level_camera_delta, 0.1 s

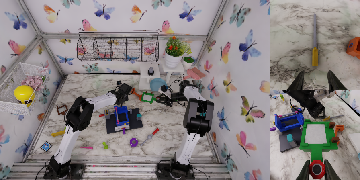R 164 731 520, -85 50 20, 22 -1 98, 24. L -98 824 618, -10 73 68, 99 0 14, 45. Camera 881, 1 77 63, 100 -1 0

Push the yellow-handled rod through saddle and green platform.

R500500500500500500476 L497511512499501500499
